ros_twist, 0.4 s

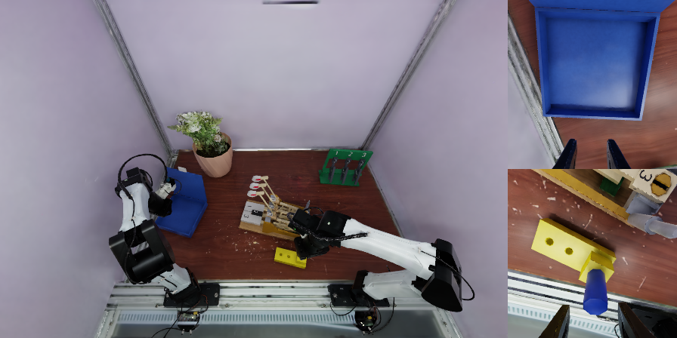R 122 -109 118, 6 9 -99, 24 -97 -7, 42. L 276 437 142, 19 -6 -98, -29 -96 0, 24. Camera -123 67 884, 64 1 -77, 0 -100 -1

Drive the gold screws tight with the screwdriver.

right_twist: {linear: {x: 0.001, y: 0.002, z: -0.053}, angular: {x: -0.21, y: 0.14, z: 0.01}}
right_gripper: {position: 0.042}
left_twist: {linear: {x: 0.000, y: 0.000, z: 0.000}, angular: {x: 0.00, y: 0.00, z: 0.00}}
left_gripper: {position: 0.024}
